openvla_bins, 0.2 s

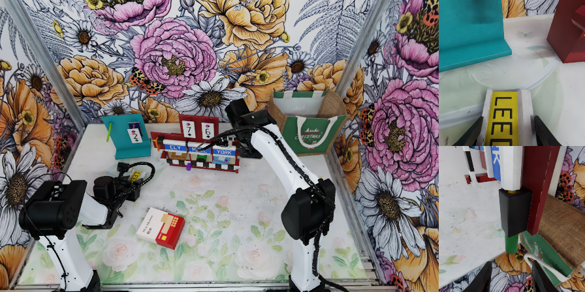R 123 5 873, 26 20 94, 10 -98 18, 42. L -337 134 1017, 22 -39 89, 97 19 -15, 54. Camera 885, 1 -65 -76

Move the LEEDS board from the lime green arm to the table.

128 128 128 128 128 128 113 128 128 128 128 128 128 117
